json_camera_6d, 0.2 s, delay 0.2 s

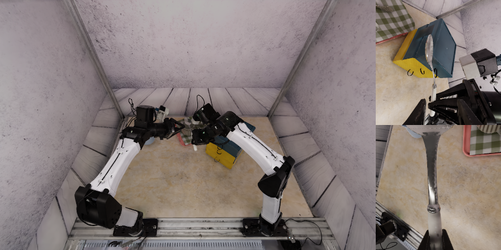R 32 81 760, -47 40 78, 85 -2 53, 13. L -36 16 739, 83 -3 56, 49 -45 -75, 34. Camera 903, 0 -66 -75
{"right": {"position": [0.032, 0.081, 0.760], "rotation": [-0.230, -0.915, 0.333, 0.851, -0.023, 0.525], "gripper": 0.013}, "left": {"position": [-0.036, 0.016, 0.739], "rotation": [-0.270, -0.894, 0.358, 0.486, -0.447, -0.751], "gripper": 0.034}}

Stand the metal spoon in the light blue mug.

{"right": {"position": [0.029, 0.073, 0.751], "rotation": [-0.225, -0.929, 0.293, 0.834, -0.028, 0.551], "gripper": 0.000}, "left": {"position": [-0.036, 0.016, 0.742], "rotation": [-0.270, -0.893, 0.361, 0.489, -0.450, -0.747], "gripper": 0.035}}
